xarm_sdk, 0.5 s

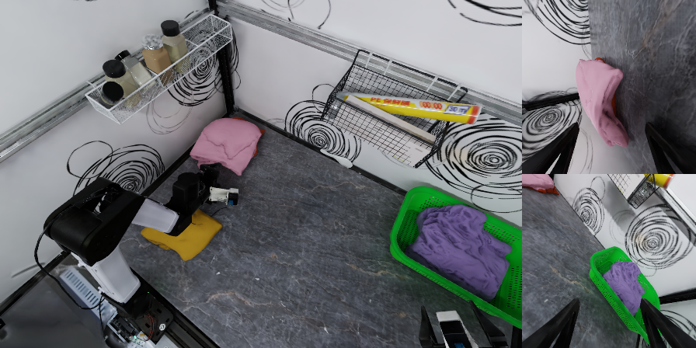R 382 -295 204, 86 40 -31, 51 -63 59, 82. L 425 376 53, 90 17 -41, -40 -6 -91, 90. Camera 148 5 766, 44 30 -85, 56 -83 0
right.set_servo_cartesian([382.0, -295.3, 204.0, 117.5, -48.2, 93.9])
right.set_gripper_position(750)
left.set_servo_cartesian([424.6, 375.7, 53.3, -114.1, 0.8, -79.3])
left.set_gripper_position(816)

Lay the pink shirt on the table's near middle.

right.set_servo_cartesian([382.7, -294.8, 214.9, 114.1, -48.0, 96.4])
right.set_gripper_position(754)
left.set_servo_cartesian([434.7, 378.5, 65.9, -110.8, 0.5, -78.7])
left.set_gripper_position(826)
